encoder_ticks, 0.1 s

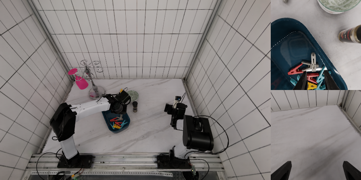R joints -10 89 22 41 -5 2, 376 -357 83, 89 -7 -44, -11 -99 -7, 93. L joints -46 106 79 -46 -13 -39, 314 39 103, 37 -5 -93, -9 -100 2, 27. Camera -145 -74 870, 65 1 -76, 1 -100 -1
1938,3059,2293,2510,1992,2070,93,1527,3249,2947,1521,1895,1606,27

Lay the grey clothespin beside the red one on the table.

1938,3059,2293,2510,1992,2070,93,1519,3222,2933,1508,1870,1589,27
